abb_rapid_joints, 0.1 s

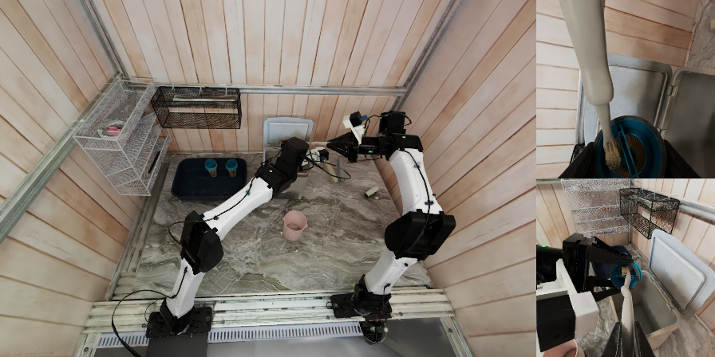R joints -9 103 111 -54 -68 -45, 431 -222 365, 40 87 -27, 91 -42 -1, 9. L joints -49 123 122 -16 -28 66, 472 -113 322, 91 -32 -27, -33 -15 -93, 56. Camera -92 52 865, 61 -8 -79, -9 -100 3
T_ROB_R: MoveAbsJ [-9.3,103.3,111.0,-54.2,-68.1,-44.6], vmax, fine, tool0;
T_ROB_R: g_MoveTo 8.9;
T_ROB_L: MoveAbsJ [-49.1,123.5,121.8,-16.1,-28.4,66.3], vmax, fine, tool0;
T_ROB_L: g_MoveTo 56.1;

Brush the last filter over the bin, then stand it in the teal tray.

T_ROB_R: MoveAbsJ [-9.3,103.3,111.0,-54.3,-68.0,-44.7], vmax, fine, tool0;
T_ROB_R: g_MoveTo 0.0;
T_ROB_L: MoveAbsJ [-49.0,122.8,121.0,-15.7,-28.3,66.6], vmax, fine, tool0;
T_ROB_L: g_MoveTo 15.4;
